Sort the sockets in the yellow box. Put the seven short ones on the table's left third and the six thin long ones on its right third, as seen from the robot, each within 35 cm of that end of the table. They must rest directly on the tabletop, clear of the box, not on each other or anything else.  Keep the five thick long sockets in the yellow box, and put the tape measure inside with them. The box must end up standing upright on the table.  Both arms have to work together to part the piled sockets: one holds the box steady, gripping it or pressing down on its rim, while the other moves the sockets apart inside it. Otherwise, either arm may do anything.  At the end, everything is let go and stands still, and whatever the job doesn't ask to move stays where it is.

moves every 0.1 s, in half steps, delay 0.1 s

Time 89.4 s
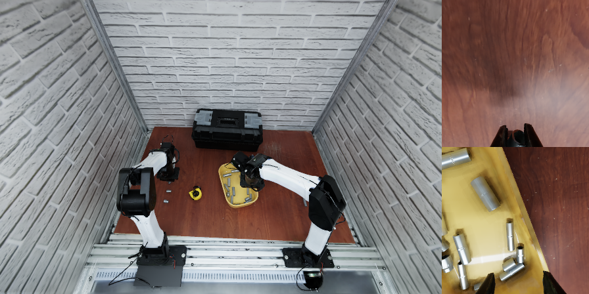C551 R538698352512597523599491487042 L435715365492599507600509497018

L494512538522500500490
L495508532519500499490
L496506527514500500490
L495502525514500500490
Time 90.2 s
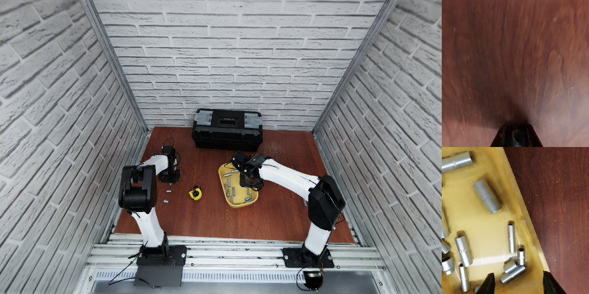C551 R538698352512596524599491487042 L435721368491599510600509497018

L496490519512500499490
L496490519512500499490
L496490519512500499490
L496490515510500500490
L498490511507500500490
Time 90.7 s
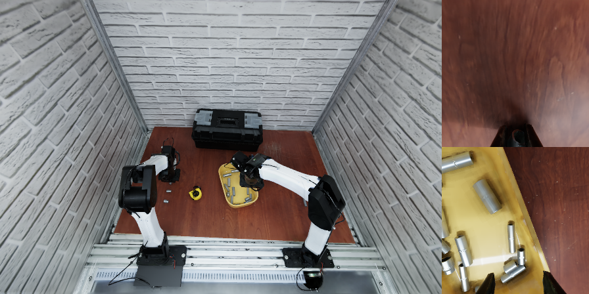C551 R538698352512596524599491487042 L434721369491599513600509497017

L499492506
L501492504
L500492500
L502492499
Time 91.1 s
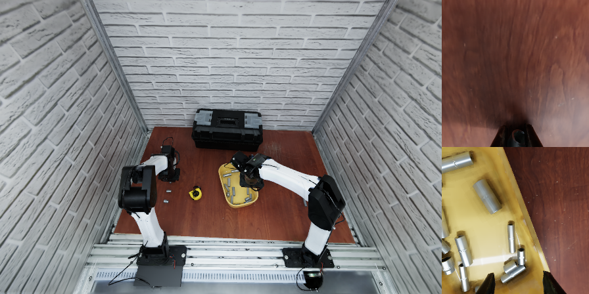C551 R538698352512596524599491487042 L434721370491598515600509498017

L502492499
L502494499
L502494499
L502494499
L501496497
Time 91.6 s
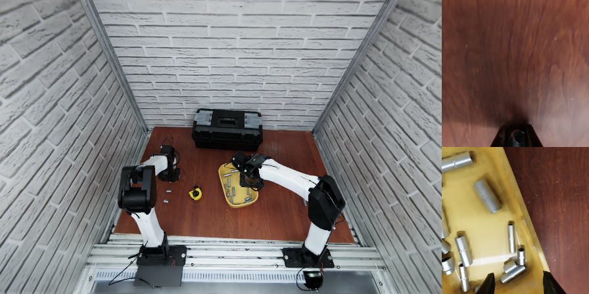C551 R538698352512596524599491487042 L434721370491598516600509498017

hold
hold
hold
hold
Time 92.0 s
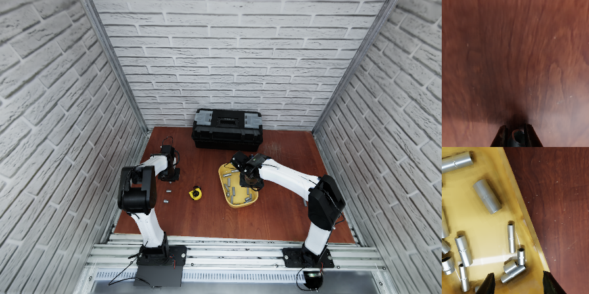C551 R538698352512596524599491487042 L434720370491598516600509498017

hold
hold
hold
R497518499500500500480 L501500502502500499521
R494534499500500500480 L501500502502500499521
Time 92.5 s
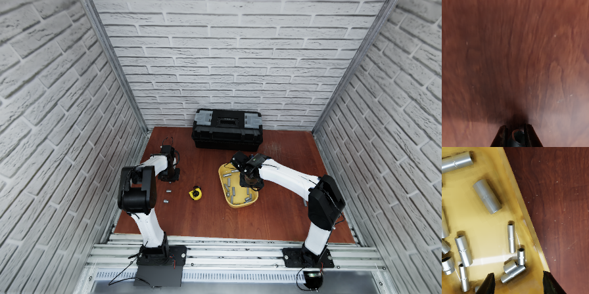C551 R538698352512596524599491487038 L434720370491598515600509498020

R494568499500498500488 L501500502500500500515
R497596495
R499596496
R496580501
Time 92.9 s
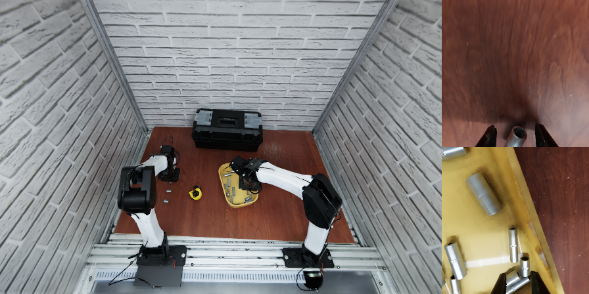C551 R538710352514596523599489488022 L434720370491598515600509498037

R492552506
R492536506
R497528502
R501526497
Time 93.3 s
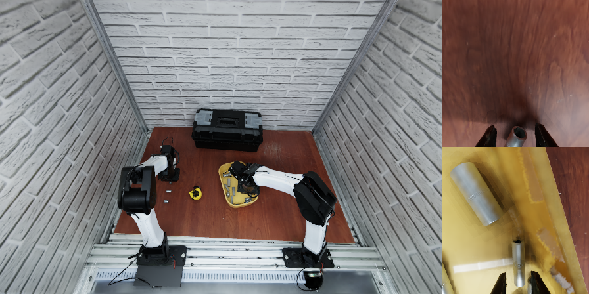C551 R537715353512596524599491488022 L434720370491598515600509498037

R503526493
R504524492
R506522491
R506520491
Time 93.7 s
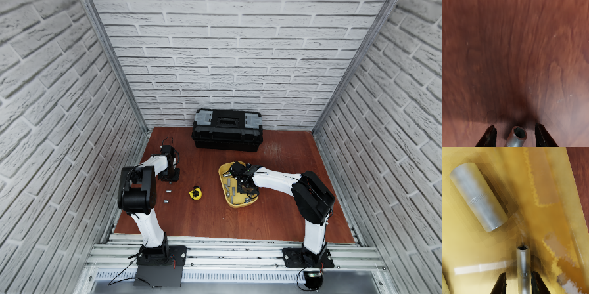C551 R536718353511596525599492488022 L434720370491598515600509498037

R506516491
R508514490
R508514490
R509512489
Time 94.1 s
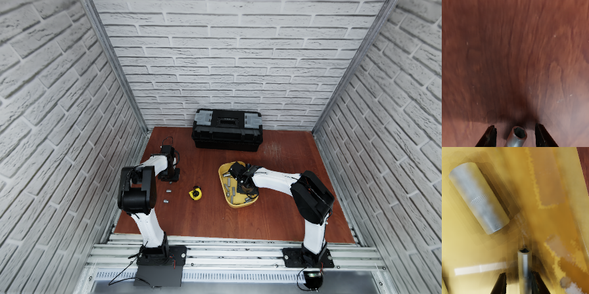C551 R536718354511596526599492488022 L434720370491598515600509498037

R509512489
R508510490
R502504496
hold
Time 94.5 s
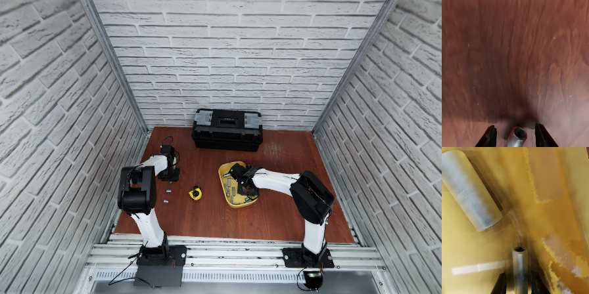C551 R537720352512596525599491488022 L434720370491598516600509498037

hold
R499502498499500498485
R501502497499500498485
R502502499499500498494
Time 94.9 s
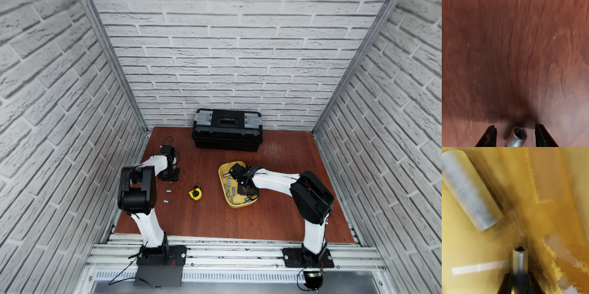C551 R537720352512596525599491488012 L434720370491598516600509498037

hold
hold
hold
R502500499500500500504
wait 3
R499484498 L500482500
R497468499 L500464500
R492432498 L515428494499498498500
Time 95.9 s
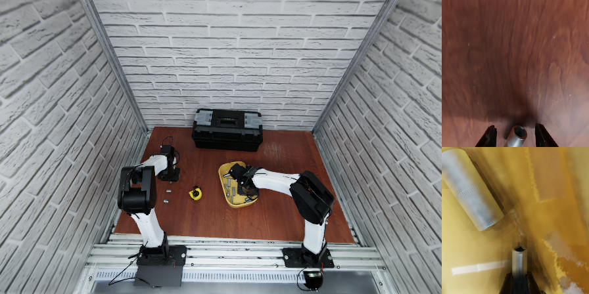C551 R537720352512596524599490488011 L434719370491598515600509498037

R486396500 L530398484497498499500
R485364503 L561380469493494497500
R491346501505502504500 L588380455491492497500
R508354497 L615418434482486495505
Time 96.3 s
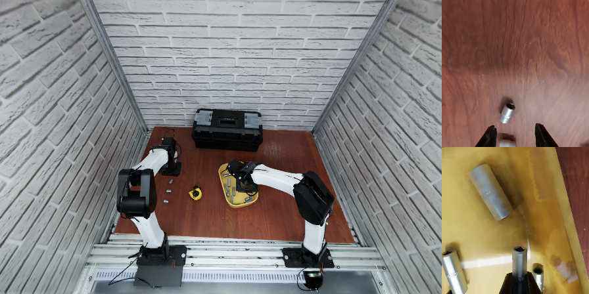C551 R534707353512596524599490490011 L442703371493599516600508497037

R518372495 L627458416473482496505
R556412501 L641484405469478497500
R586440512500500500500 L650494404468474495500
R628458532503498501500 L657502408466470496500
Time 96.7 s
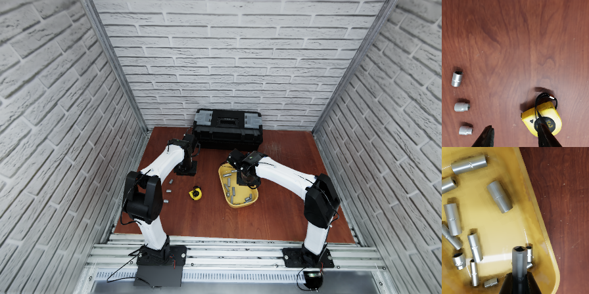C551 R537694354512596523599490489011 L467696361494600506600506498041

R657466546504494502500 L661508410464468497500
R669470557505490504500 L660508411464468500500
R667470568509484506500 L654504410465468502500
R666472574511480505500 L642502414468468502500
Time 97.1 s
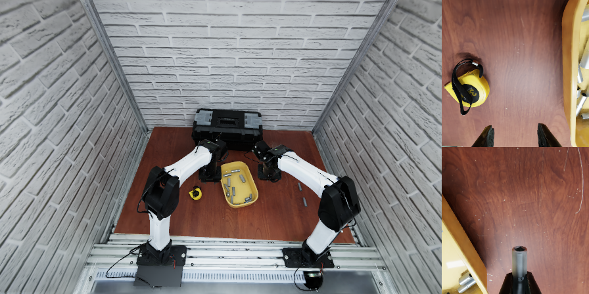C551 R563694359514597519598488486011 L493697351497600493600503503041

R666476574512476504500 L630502417467470505500
R656498570512474504500 L607504425470472506500
R648520569512474504500 L589506432471474507500
R620554564511474502500 L556506443475478510500
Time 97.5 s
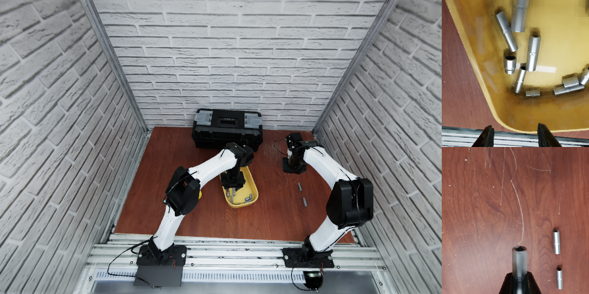C551 R592694369512597520599490487011 L517697342500599483599502511041

R600584558508476502500 L535506455478482510500
R560592546511480502500 L509504467482488510500
R534584542514484503500 L495504475487492509500
R514556539517488500500 L488504479490494510500
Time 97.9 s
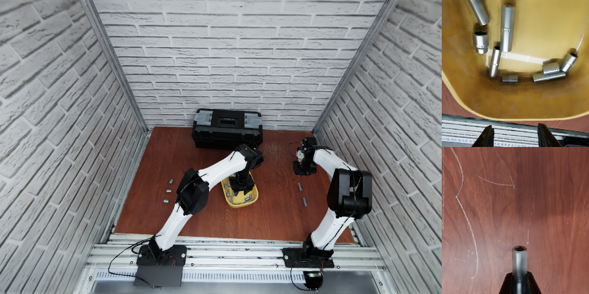C551 R608710373510598517599491494011 L525698338501597477598503518041

R507534539520492501500 L488506482491496508500
R509518535519496499500 L489506483493496507500
R509512530517498500500 L490506485493498507500
R508510526513500501500 L491506487494498506500
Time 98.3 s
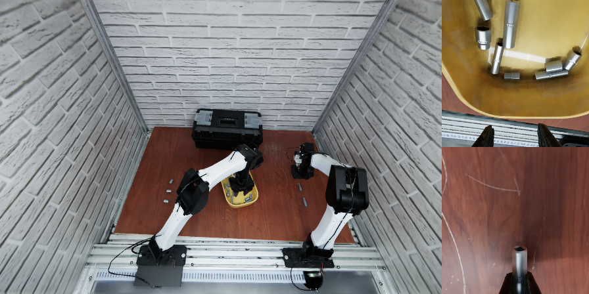C551 R608718374509598520600491498011 L524697337501597475598504519041

R507510522510500500500 L492506488494500506500
R508506519510500500500 L494506492
R508504516510500500500 L497506495
R507498514508500502500 L499504498
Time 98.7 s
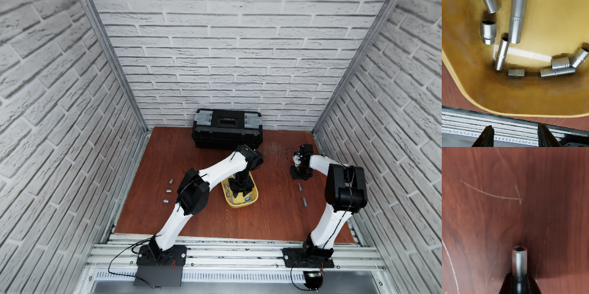C551 R608721376509597522600491498011 L523698336499596473598507519041

R507498510508500502500
R506498508
R506498508
R506498506
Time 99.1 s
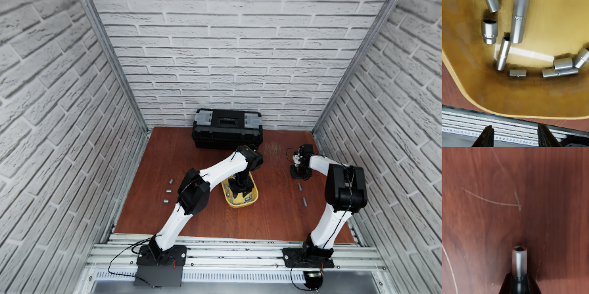C551 R608721377510597524600491498011 L523698335498596472598508519041

R505496504
R505498504
R504496502
R503496501
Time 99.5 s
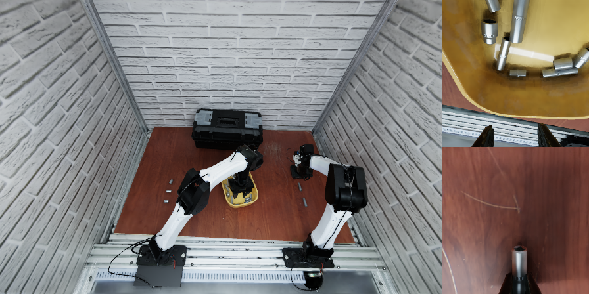C551 R608721377509596525600492498011 L523698335498596472598508519041

R502498499
R502498499
hold
R502498499499500498514 L500516500499502506492
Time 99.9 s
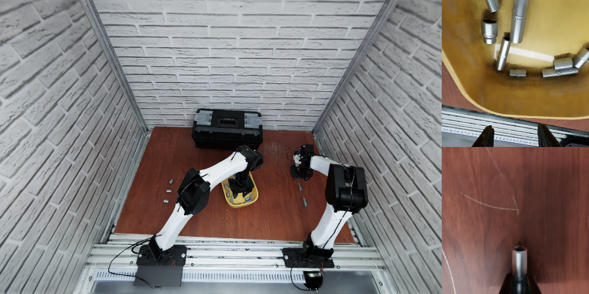C551 R609721377508596525600492498011 L523698335498596472598508519041

R502496499499500498514 L500534500497506514492
R502496499500500500510 L500564500497506517500
R494498499 L500582500497506514500
R494498499 L495578503501504509500
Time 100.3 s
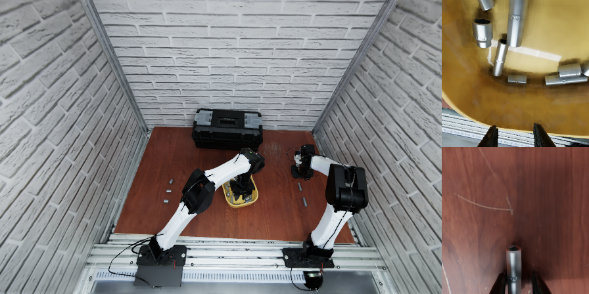C551 R610721377509596526600491497024 L524705334492595469598514517034

R494498499 L497570509505504504500
R494498499 L500552514507502500500
R494498499 L503540515508502497500
R494498499 L502530513506502498500
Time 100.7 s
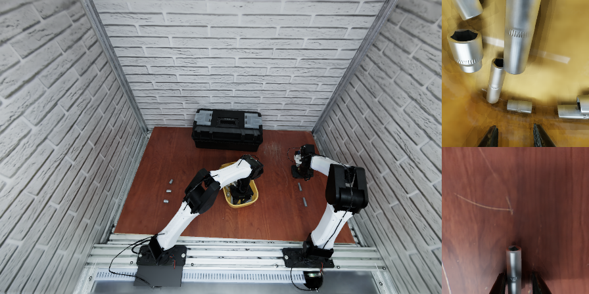C551 R610721377509596526600491497024 L523714333489594467597517516034

R496498498 L501526512506502498500
R496498498 L500524510
L497522509
L497518509
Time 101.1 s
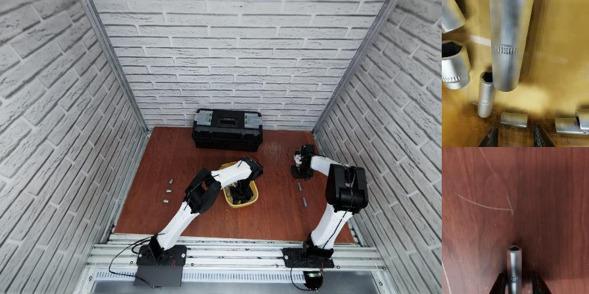C551 R610721377509596526600491497024 L523717334490594468597516516034

L497516509
L496514508
L494512506
L496510508
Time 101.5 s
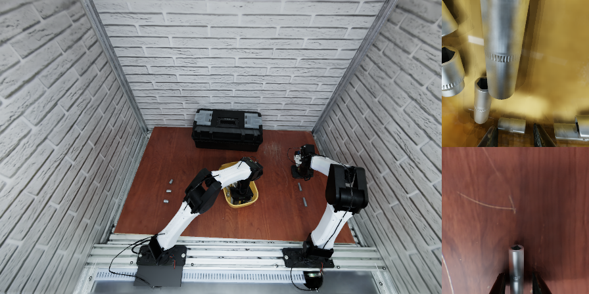C551 R609721377508596525600492498024 L524718334490594469597515516034

L493510507
L494510506
L494508506
L497504507
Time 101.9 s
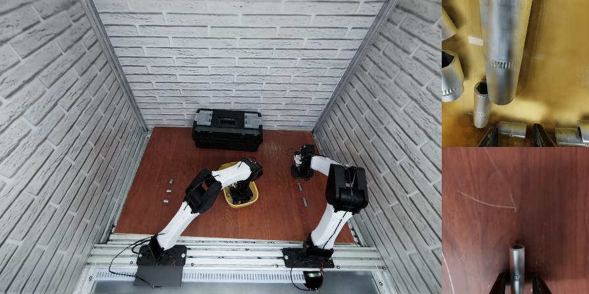C551 R609721377508596525600492498024 L523719334490595469597516516034

L498502504
L497502502
hold
R502498503
